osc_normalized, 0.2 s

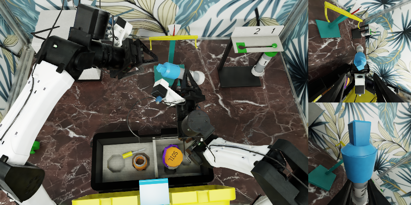R 393 -93 241, 99 3 14, -9 -61 78, 32. L 379 13 321, 24 -78 -58, -7 -61 79, 61. Camera -3 -2 843, 45 0 -89, -1 -100 0

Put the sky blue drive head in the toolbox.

[-0.003, -0.002, -0.005, -0.002, 0.003, -0.004, 0.68, 0.002, -0.079, -0.051, 0.011, 0.022, -0.036, -0.30]
